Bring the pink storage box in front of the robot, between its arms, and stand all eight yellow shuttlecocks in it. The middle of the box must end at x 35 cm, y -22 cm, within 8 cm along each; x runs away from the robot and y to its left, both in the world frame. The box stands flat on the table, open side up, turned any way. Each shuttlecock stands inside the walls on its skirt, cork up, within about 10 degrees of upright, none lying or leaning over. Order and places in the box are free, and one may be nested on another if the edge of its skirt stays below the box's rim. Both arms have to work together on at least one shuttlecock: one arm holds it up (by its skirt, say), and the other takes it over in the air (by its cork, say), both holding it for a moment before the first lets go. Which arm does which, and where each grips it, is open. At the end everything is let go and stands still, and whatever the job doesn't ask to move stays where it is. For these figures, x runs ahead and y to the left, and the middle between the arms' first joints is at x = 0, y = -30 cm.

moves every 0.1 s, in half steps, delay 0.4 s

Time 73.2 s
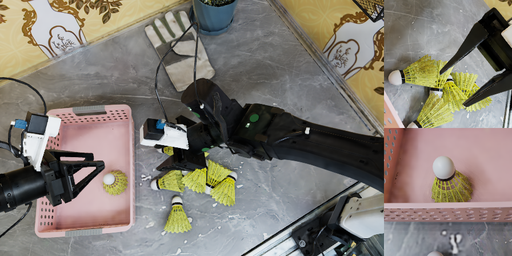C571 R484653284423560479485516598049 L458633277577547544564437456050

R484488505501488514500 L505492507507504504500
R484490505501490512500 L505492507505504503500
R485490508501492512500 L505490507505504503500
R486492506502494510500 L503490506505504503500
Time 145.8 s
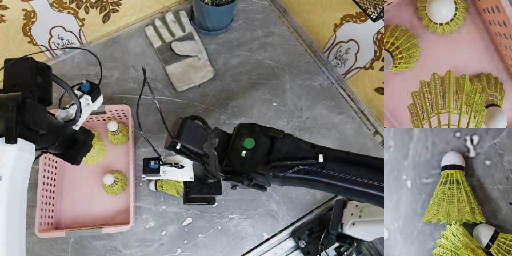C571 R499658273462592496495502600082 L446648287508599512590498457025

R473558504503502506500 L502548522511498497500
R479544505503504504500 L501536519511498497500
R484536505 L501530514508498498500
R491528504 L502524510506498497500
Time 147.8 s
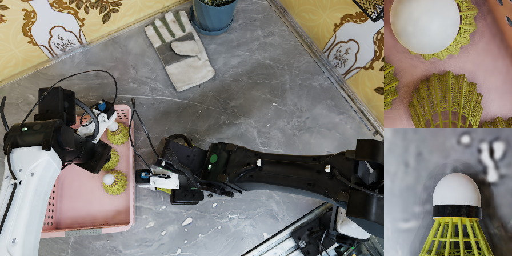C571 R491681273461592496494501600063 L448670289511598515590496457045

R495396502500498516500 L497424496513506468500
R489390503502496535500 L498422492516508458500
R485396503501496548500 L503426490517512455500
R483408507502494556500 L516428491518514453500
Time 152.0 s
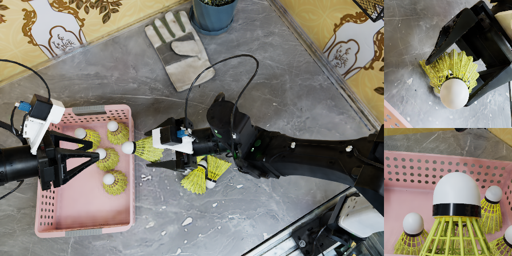C571 R478650287403525493490490599063 L457635282584545531553444437045

L528518524
L522516519
L517512514
L517512511
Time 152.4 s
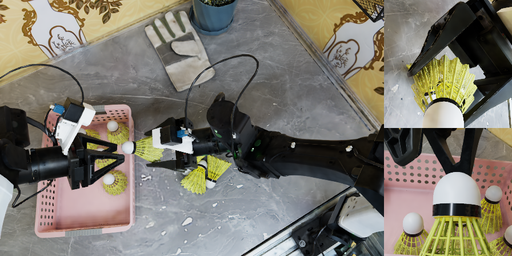C571 R478650287403525493490490599063 L468639283585545528551442437045

L512508507500498504495
L507508504500498504495
L504508502500498504490
L502508501500498504490
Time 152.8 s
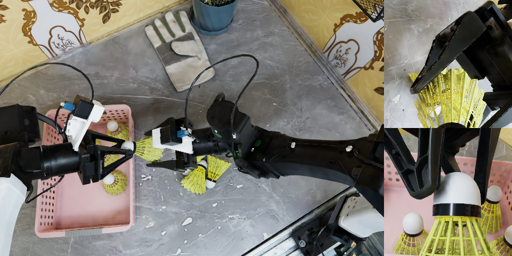C571 R478650287403525493490490599063 L470641285585544529552442437045

L503508499500498504490
L503508499500498504490
L503508499500500504490
L500508500500500504490
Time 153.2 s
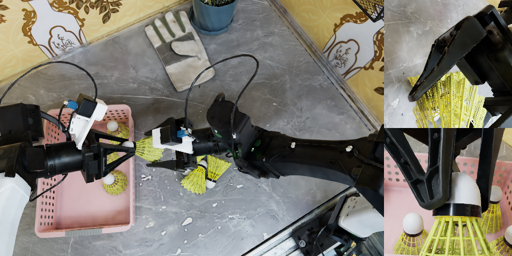C571 R478650287403525493490490599063 L471641286585544530552442437033

L499508502500500504490
L499506502500500504495
L499506502500500504495
R498498499500500500520 L499506502500500504495
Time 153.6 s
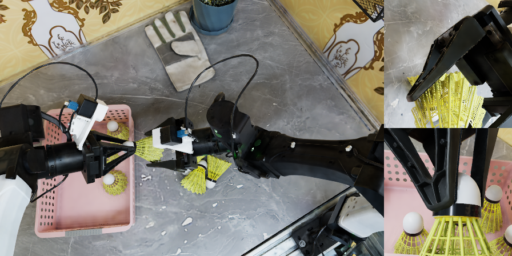C571 R478650287403525493490490599063 L471641286585544530552442437025

R498498499500500500520 L499506502501500503505
R500496500500500500512
R498496499
R500498500 L501496498
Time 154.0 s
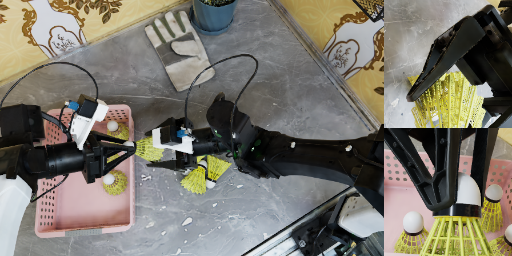C571 R478650287403525493490491599070 L471642286584545530553443438025

L502496496
R523502499498504499500 L488486493
R547506498496508498500 L475474491
R551508493490522493500 L463464485498500504500
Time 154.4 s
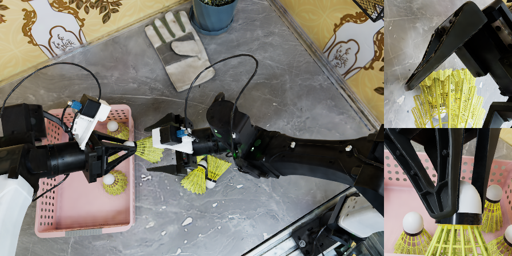C571 R478650287403525493490491599082 L471643286583547530555444437025

R542504493484536491500 L456458481497498510500
R528502495479546489500 L460466469494496515500
R524514490475550484500 L463474460490496519500
R526524494470554479500 L465472452490496522500
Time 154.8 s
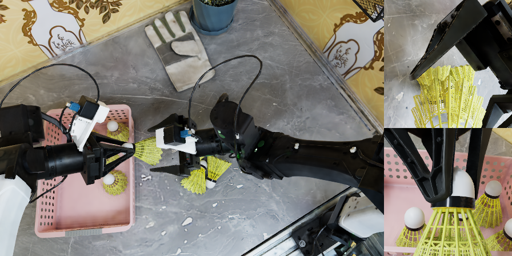C571 R483651287404526495493492599082 L469640285583548530555445437025

R530530500470556479500 L463466451493496526500
R533534502469558477500 L463466451495496527500
R533536502471560478500 L463466451493496526500
R531530501471560478500 L463470451492494528500
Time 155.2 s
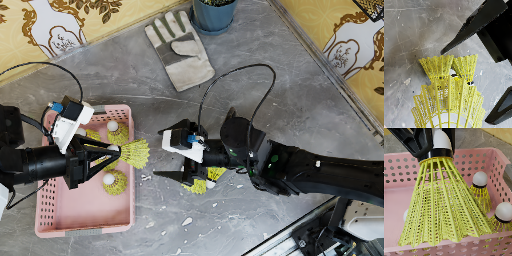C571 R484647284405529512513501599082 L464637281579554530559447440025

R528518503474562481500 L461472450490494527500
R528508506475562484500 L462472448490494527500
R531508505475562482500 L461472450490494527500
R535512503475562482500 L458472450490494527500
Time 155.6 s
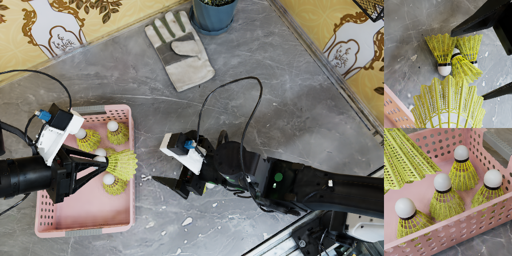C571 R487651281414542529536511592082 L459632274571564530566453442025

R536514501476562481500 L457474450490494527500
R538524500476562478500 L452484467492494528500
R541534499476562473500 L448496483490496527500
R547536498476560473500 L450510505490496527500
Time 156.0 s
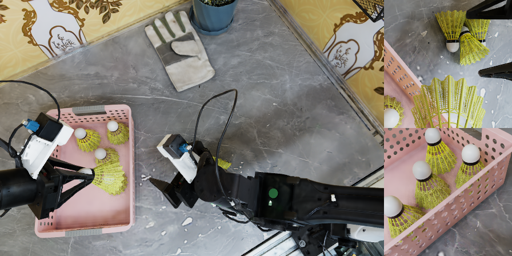C571 R487650279425550542557518580082 L455629268563572529572459445025

R548532494477560474500 L451522519489494524500
R551530493480560473500 L453540529485494524500
R549528492480558473500 L454544534485492524500
R552528492481558472500 L454540539487492525500
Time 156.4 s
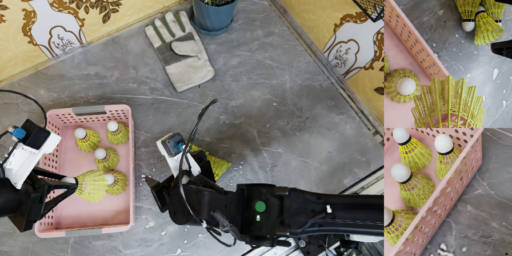C571 R488649277443562553579524557082 L448625265552580530579469447025

R555526491479558471500 L456536540489492526500
R558524490479556471500 L458536544489492526500
R559522487480556469500 L458538544489490526500
R560522482479554468500 L457540543489490526500
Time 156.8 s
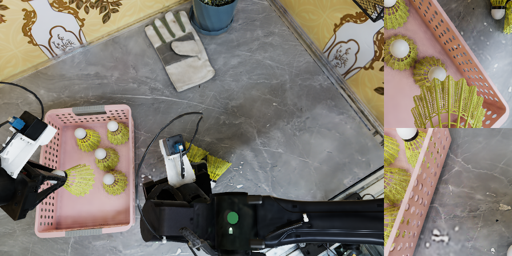C571 R488650275459572556591525534082 L442630269543586527582475449025

R560524478477552467500 L455538542489490526500
R561524476477548467500 L456536540489490524500
R561522479480544469500 L460534536490490522500
R560518482482538470500 L467532528490490519500
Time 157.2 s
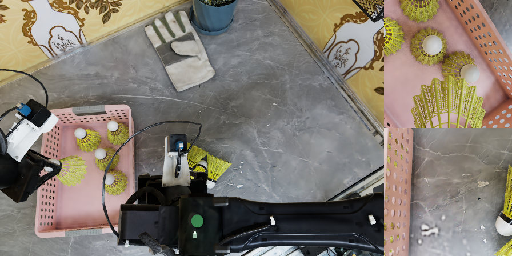C571 R489651273481582554598521502082 L437634275531592524586484451025

R557516487489526474500 L475524521492492514500
R551512489491520475500 L479520518493492512500
R548512494491518475500 L480520516494492511500
R541510495493518476500 L479522518494492511500
